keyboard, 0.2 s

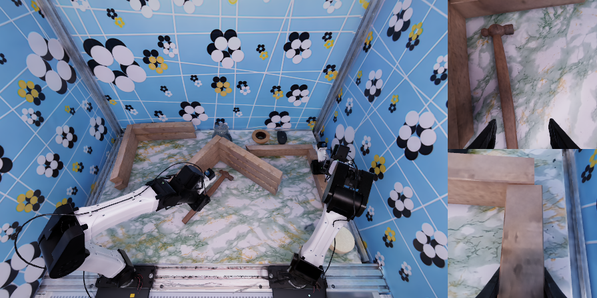R 443 847 587, 0 77 63, 100 -4 4, 35. L -92 750 377, 39 84 37, 69 0 -72, 56. Camera 882, -1 77 64, 100 1 0

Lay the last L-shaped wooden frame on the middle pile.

R> r27 x35
